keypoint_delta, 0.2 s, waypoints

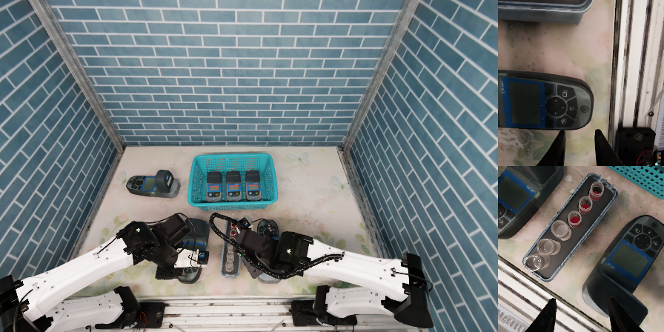R 24 729 260, -26 89 37, 81 0 58, 49. L -199 783 237, 22 98 0, 1 0 -100, 30. Camera 890, 1 76 64, 100 -1 0

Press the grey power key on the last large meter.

R500500500496500497503500502 L507517481490505534479501504
